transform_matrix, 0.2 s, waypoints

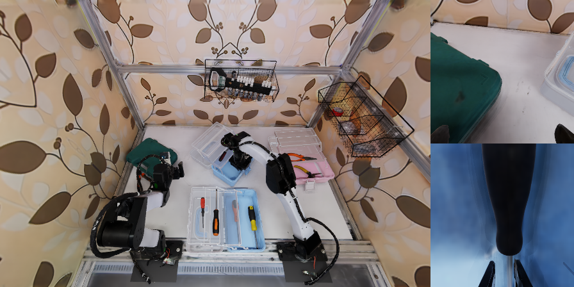R 389 -75 27, -3 -16 -99, -61 -78 15, 13. L 374 292 95, 91 -1 -41, 3 -100 9, 93. Camera -130 60 882, 64 1 -77, 1 -100 0
right matrix: 0.792 -0.609 -0.030 0.389 -0.605 -0.779 -0.163 -0.075 0.076 0.148 -0.986 0.027; gripper: 0.013
left matrix: 0.407 0.033 0.913 0.374 0.100 -0.995 -0.008 0.292 0.908 0.094 -0.408 0.095; gripper: 0.093

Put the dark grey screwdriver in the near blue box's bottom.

right matrix: 0.795 -0.604 -0.061 0.387 -0.604 -0.776 -0.180 -0.080 0.061 0.180 -0.982 0.012; gripper: 0.011
left matrix: 0.406 0.034 0.913 0.374 0.099 -0.995 -0.007 0.292 0.909 0.093 -0.407 0.095
